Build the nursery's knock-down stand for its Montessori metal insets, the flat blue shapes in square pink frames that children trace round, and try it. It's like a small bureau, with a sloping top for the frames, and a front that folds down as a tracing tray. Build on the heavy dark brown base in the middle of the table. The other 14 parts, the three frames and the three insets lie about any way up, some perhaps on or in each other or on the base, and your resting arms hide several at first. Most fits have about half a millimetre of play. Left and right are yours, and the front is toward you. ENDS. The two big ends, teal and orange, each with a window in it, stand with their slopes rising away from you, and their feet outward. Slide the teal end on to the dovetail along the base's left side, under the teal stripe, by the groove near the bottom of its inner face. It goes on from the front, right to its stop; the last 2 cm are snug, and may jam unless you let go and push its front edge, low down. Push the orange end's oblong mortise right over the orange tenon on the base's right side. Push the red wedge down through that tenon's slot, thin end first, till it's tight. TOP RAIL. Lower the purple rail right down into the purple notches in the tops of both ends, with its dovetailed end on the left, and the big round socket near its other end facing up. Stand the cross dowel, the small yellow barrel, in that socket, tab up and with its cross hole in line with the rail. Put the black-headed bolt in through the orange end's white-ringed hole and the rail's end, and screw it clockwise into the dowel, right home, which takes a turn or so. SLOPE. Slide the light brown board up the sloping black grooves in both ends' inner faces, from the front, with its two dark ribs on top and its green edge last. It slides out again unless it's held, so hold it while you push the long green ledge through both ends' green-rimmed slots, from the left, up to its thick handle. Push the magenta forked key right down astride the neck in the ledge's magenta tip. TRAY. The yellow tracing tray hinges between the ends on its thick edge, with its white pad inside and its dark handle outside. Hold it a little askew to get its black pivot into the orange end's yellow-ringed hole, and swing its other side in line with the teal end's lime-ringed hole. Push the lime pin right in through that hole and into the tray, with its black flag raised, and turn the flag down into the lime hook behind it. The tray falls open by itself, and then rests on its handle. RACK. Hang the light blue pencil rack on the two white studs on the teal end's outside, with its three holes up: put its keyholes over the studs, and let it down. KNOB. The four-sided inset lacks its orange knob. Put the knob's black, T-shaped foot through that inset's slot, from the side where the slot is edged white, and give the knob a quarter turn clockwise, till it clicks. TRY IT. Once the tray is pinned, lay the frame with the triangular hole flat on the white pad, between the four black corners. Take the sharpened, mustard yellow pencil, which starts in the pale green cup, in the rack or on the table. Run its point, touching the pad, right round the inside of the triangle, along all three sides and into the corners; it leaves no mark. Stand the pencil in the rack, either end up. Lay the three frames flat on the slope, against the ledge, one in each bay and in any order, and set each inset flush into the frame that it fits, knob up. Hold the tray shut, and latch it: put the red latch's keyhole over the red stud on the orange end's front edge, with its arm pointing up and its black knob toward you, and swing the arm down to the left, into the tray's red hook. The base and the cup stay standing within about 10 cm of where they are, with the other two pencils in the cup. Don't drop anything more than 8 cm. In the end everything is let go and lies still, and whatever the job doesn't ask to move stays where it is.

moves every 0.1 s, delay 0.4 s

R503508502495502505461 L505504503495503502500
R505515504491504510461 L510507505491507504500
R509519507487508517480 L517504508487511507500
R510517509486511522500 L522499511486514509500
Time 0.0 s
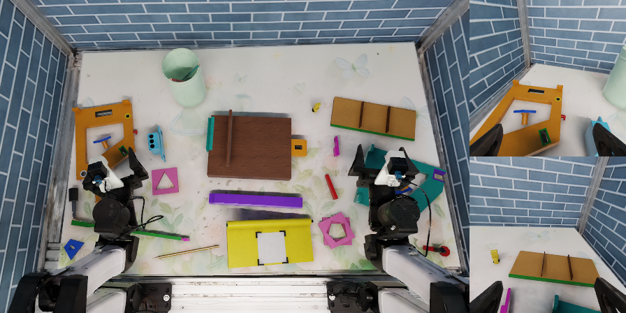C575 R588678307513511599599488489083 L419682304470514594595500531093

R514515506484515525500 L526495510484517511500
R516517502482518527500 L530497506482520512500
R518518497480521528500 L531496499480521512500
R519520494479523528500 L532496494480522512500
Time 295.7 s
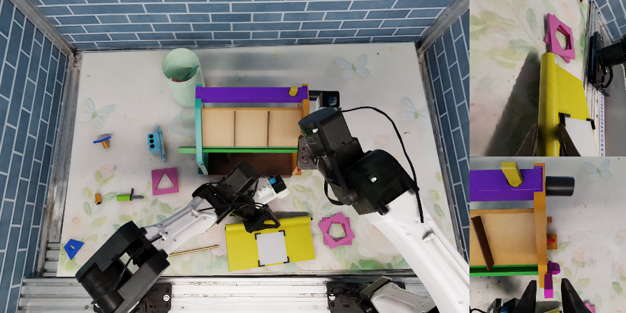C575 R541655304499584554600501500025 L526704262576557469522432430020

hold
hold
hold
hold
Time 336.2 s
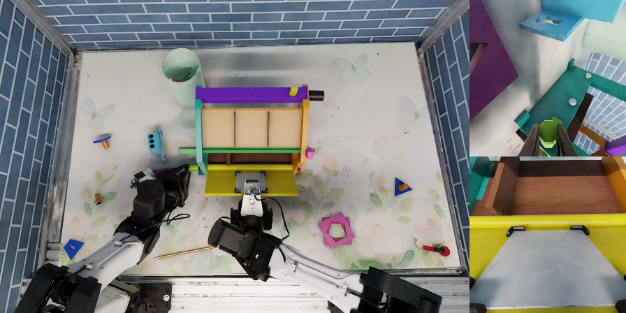C575 R507700281500565576600500500014 L464702300535553577500418557018

L515498499499507497490
L515498499499507497490
L515498499499507497490
L515498499499507497490
L513498499499506497490
L510498498499505498490
L510498498499505498490
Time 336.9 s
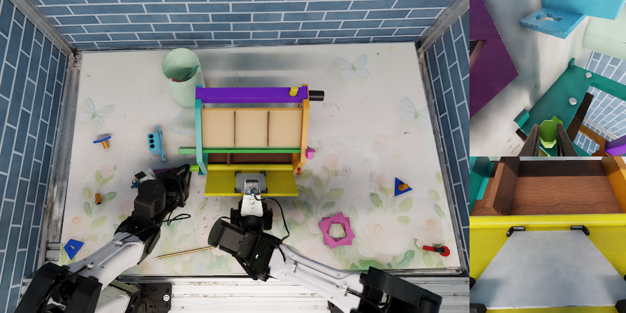C575 R507700281500565576600500500014 L465702300535553577500418557018

L500500500500500500490
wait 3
L499506496486500501490
L498512492473501501490
L498511491465501501490
L497510490462500501490
L498508492469499502490
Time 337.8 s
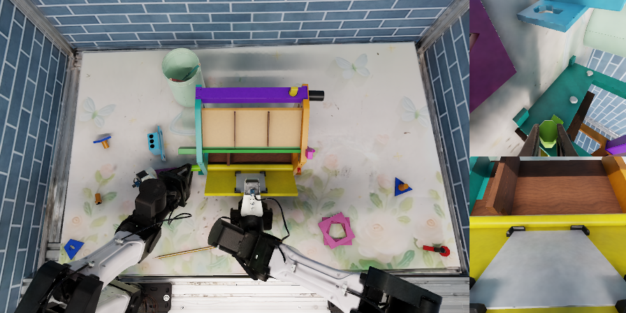C575 R507700281500565576600500500014 L466702300536557574501421561018

L498505495476499501490
L498503498484498500490
L499502500490498499490
L499502500494498499490
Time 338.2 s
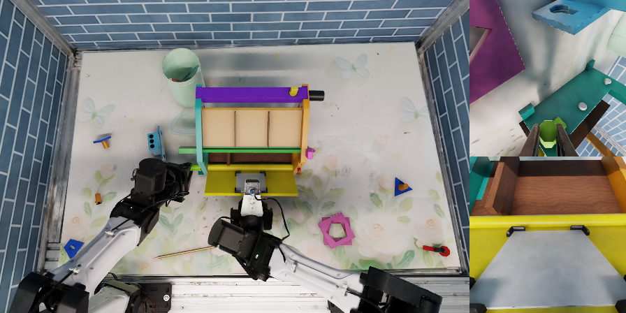C575 R507700281500565576600500500014 L466702300536575555502440580018

L499502501497499499490
L499502501
L499502501
L499502501
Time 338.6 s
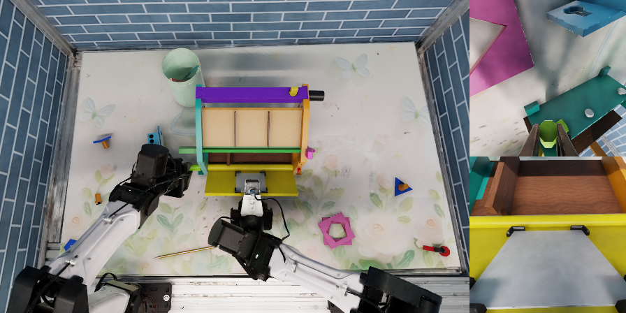C575 R507700281500565576600500500014 L466702300536581546502450587018

L499502501
L499501501
hold
L499501501
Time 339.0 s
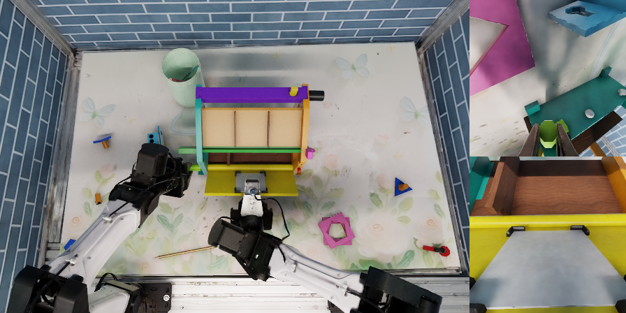C575 R507700281500565576600500500014 L466702300536582545502451587018

L499501501499499500514
L499501501499499500513
L499501501499499500512
L495502500
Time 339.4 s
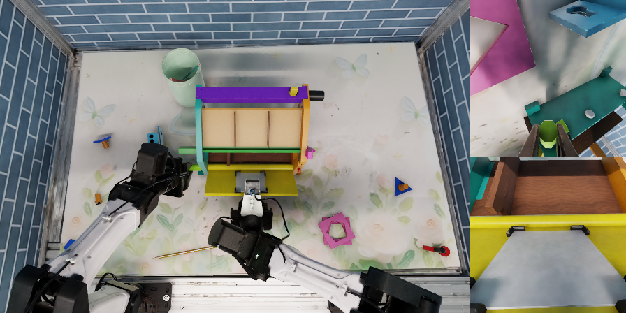C575 R507700281500565576600500500014 L466702300536582545502451587018

L493503500500498503500
L493504500500498503500
L493503499500498503500
L494503499499498503500
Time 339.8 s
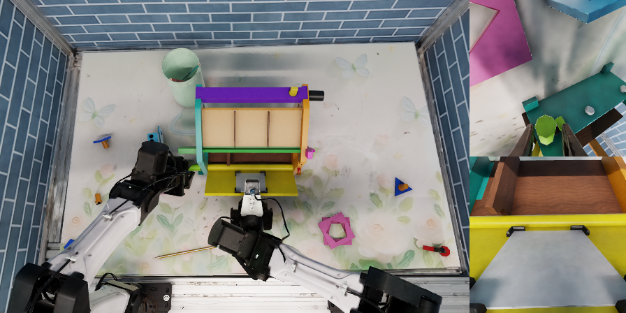C575 R507700281500565576600500500014 L467702300539581544501452588030

L495503499
L497503498
L498502497
L499502497
L499502498
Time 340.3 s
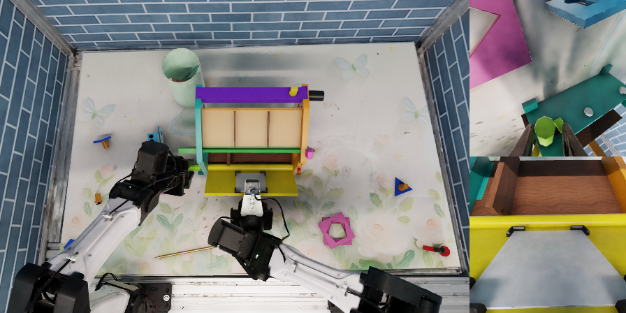C575 R507700281500565576600500500014 L466702301537581545501451587030

hold
hold
hold
hold
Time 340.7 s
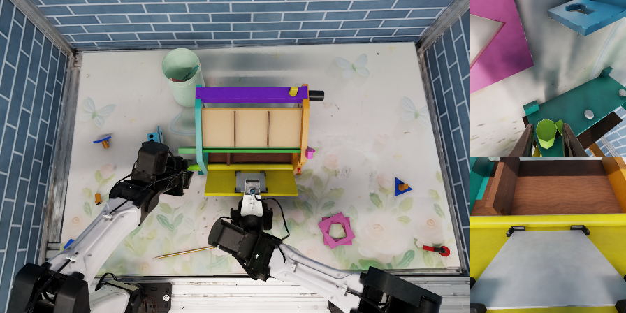C575 R507700281500565576600500500014 L466702300536582544501452588030

R497501502512501502490
R494502504525501504490
R496509506532502503490
R496511506535502503490
R497509506528502503490
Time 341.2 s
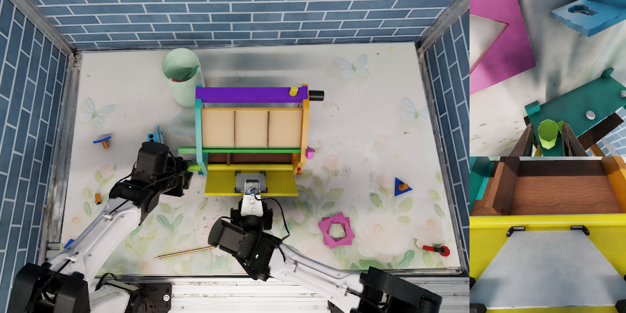C575 R507701281500562578600500500014 L466703300536582544501452588030

R498507505522501503490
R500506503514500501490
R501506501509500500490
R501503501505500500490
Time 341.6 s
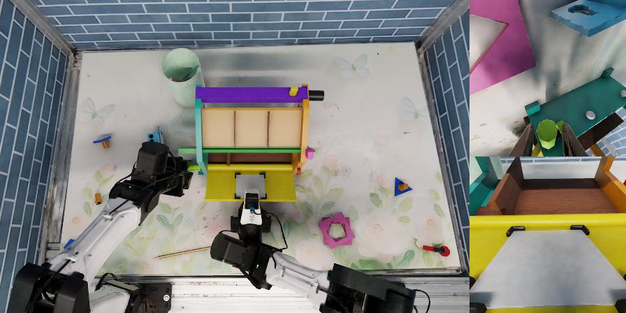C575 R506707281500536593600500500014 L466703300536582544501452588030

R501502500
hold
hold
R502501500
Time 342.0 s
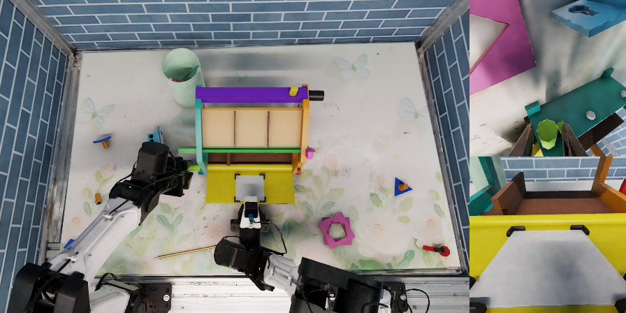C575 R506708282500528596600500500014 L466703300536582544501452588030

R502501500
R502501500
hold
hold
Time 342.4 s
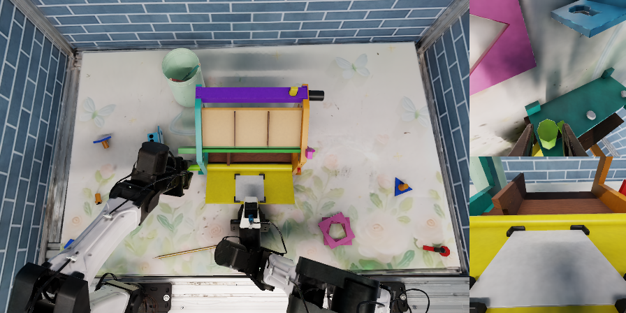C575 R506708282500527596600500500014 L466703300536582544501452588030

hold
hold
R501501500500500500514
R501501500500500500511
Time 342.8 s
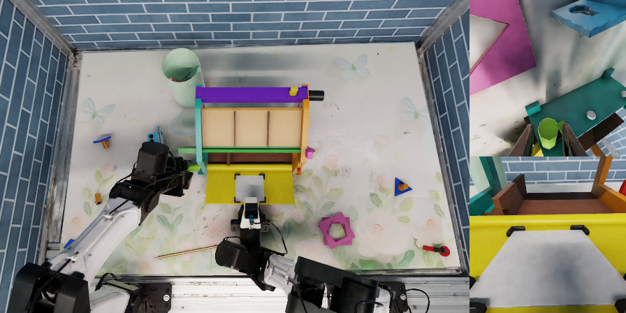C575 R506708282500526596600500500014 L466703300536582544501452588030

R501501500500500500509
R502502499
R502502499
R502503499
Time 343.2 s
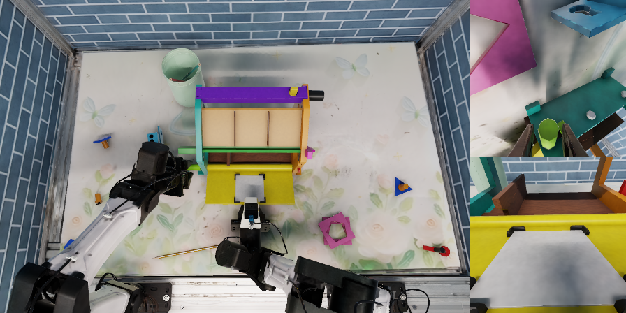C575 R506708282499526597600501500025 L466703300536582544501452588030

R502502499
R502502499
R502502499
R501502500
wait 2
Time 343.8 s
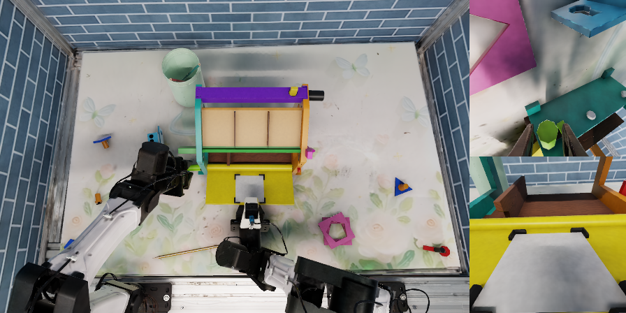C575 R506708282499526597600501500025 L466703300536582544501452588030

hold
R503497493495500498500
R505494487491501497500
R504486483488501499500
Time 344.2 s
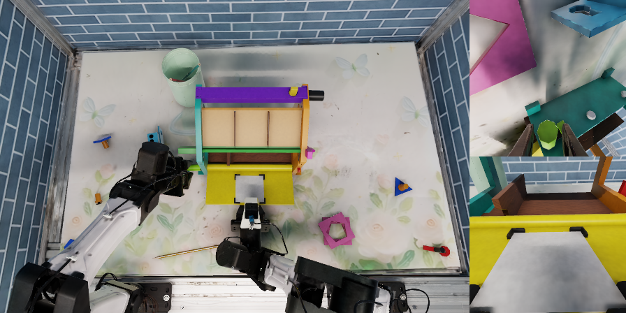C575 R506708282500526597600500500025 L466703300536582544501452588030

R500479482488500501500
R500480481487500501500
R500481481486500501500
R500481480486500501500
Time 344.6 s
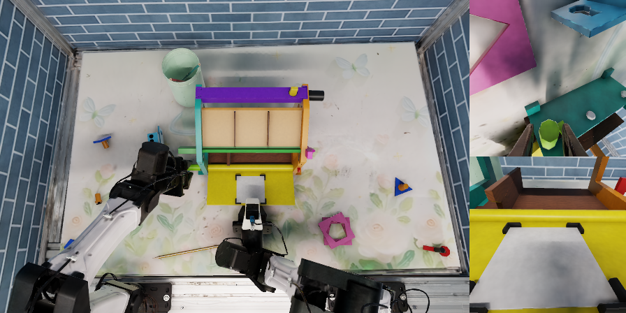C575 R508707279502532595600497499025 L466703300536582544501452588030

R499479480487500502500
R499481483489500502500
R498483487491500503500
R498488491493500503500
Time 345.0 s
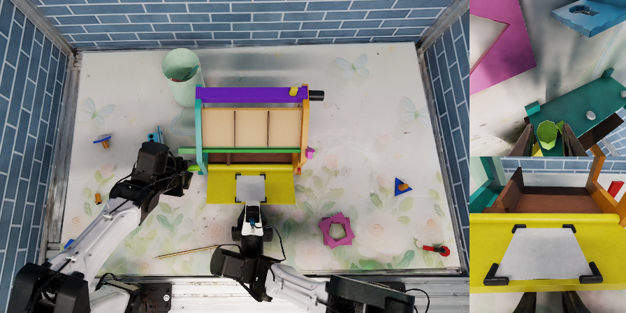C575 R508701274502541591600497499025 L466703300536582544501452588030

R497492492494499503500
R496494494495499503500
R495494495496499504500
R494493496497499504500
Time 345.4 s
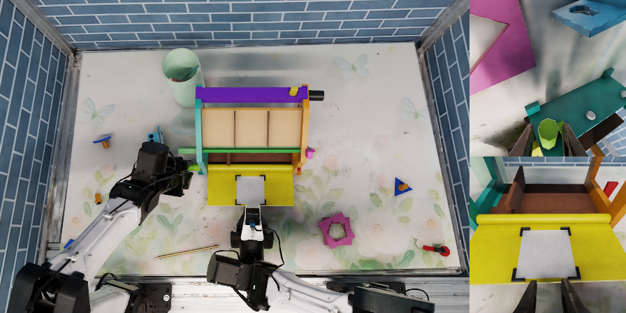C575 R508696271502547588600498499025 L466703300536582544501452588030

R493493497497499505500
R493492497497499505500
R494493498498499504500
R496496498
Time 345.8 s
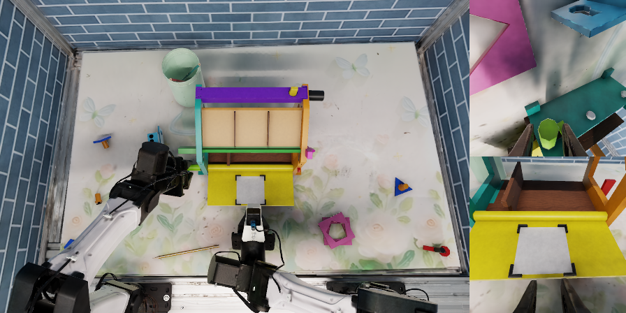C575 R508697270503548587600496499024 L466703300536582544501452588030

R498500499
hold
hold
hold
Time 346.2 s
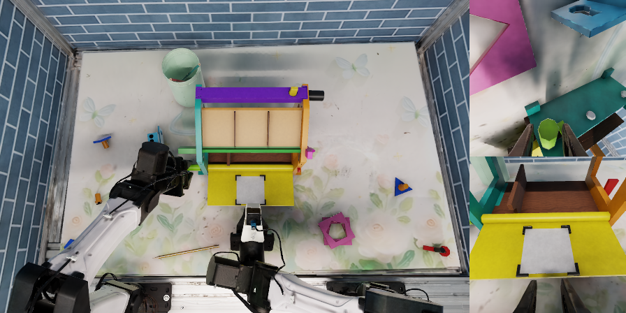C575 R507694269500550587600500500024 L466703300536582544501452588030

R501500491498500499500 L493498488499502500500
R501499481496499498500 L486497476498503501500
R511502485485495488500 L478490482493503500500
R523505495475492479500 L474483495490502500500
